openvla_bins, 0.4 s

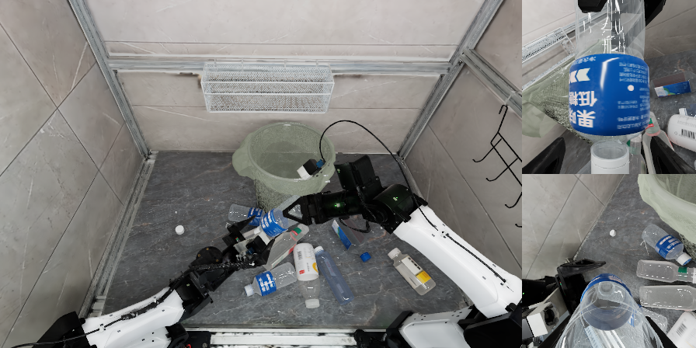R 83 94 674, -80 22 57, 57 -3 82, 61. L 0 155 727, 67 -53 51, 62 79 0, 77. Camera 874, 1 -65 -76

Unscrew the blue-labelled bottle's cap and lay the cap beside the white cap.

128 128 128 128 128 128 60 128 128 128 128 128 128 217
